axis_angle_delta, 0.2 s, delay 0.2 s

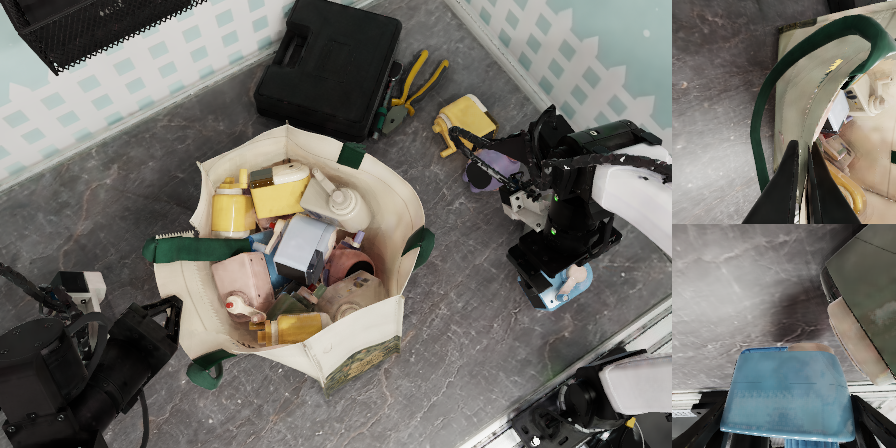R 170 -368 84, -29 -2 -96, -2 -100 3, 85. L 371 96 187, 48 -62 -62, 0 -71 71, 5. Camera 160 1 820, 29 -18 -94, -53 -85 0

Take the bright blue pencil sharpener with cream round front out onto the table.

right position: -0.6 0.5 -1.6; rotation: 0.90 0.31 0.30 1.7; gripper: 8.0
left position: 0.0 0.0 0.0; gripper: 0.0
